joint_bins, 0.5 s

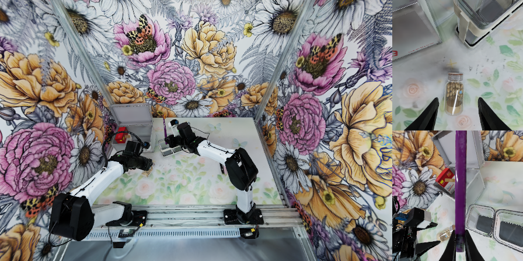R joints 43 108 81 -1 -17 24, 370 110 212, 42 79 -45, 63 -61 -48, 13. L joints -12 68 43 -37 4 7, 274 235 110, 44 -16 -88, -33 -94 1, 59. Camera -149 -51 902, 65 -1 -76, -1 -100 0

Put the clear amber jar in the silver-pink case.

128 128 127 129 128 128 0 128 128 128 128 128 128 164
